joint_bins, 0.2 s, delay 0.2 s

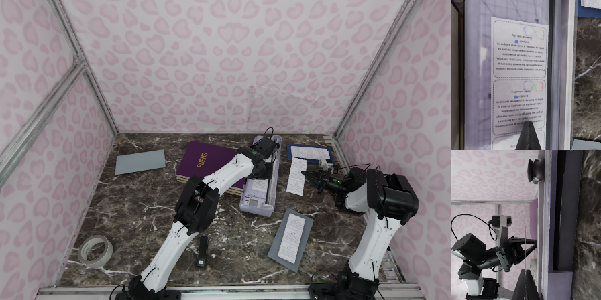R joints -19 123 44 71 -77 82, 417 -270 111, 52 86 -4, -2 -4 -100, 1. L joints -43 143 129 -48 3 -31, 432 -108 77, 31 -36 -88, -27 -92 28, 0. Camera -112 101 889, 65 -5 -76, -5 -100 3

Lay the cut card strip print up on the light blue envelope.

139 119 122 142 134 144 0 140 93 72 185 173 104 108
